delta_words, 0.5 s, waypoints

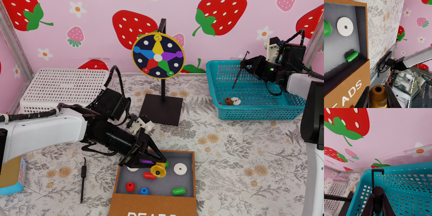R 303 573 762, -56 31 77, 71 66 25, 14. L -11 574 354, 84 51 -20, 52 -85 3, 25. Camera 714, 0 73 69, 100 0 0

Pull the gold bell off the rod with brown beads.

R left 26 up 34 near 11 tipaway 19 ccw 5 tipright 23 close 14 L close 3
